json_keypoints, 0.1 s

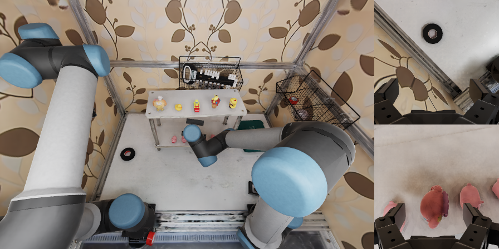R 421 32 130, 55 -9 -83, -17 -99 -1, 70. L 322 483 439, -1 0 -100, -68 -73 1, 85. Camera -132 81 880, 65 -1 -76, 0 -100 1
{"right": {"points": [354.0, 42.8, 229.3, 428.3, 76.2, 130.3, 412.9, -12.6, 129.8]}, "left": {"points": [323.2, 482.8, 558.7, 285.9, 444.2, 439.3, 357.6, 520.9, 438.2]}}

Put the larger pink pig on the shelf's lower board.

{"right": {"points": [328.8, 46.9, 235.3, 418.0, 77.8, 148.6, 402.8, -10.8, 148.0]}}
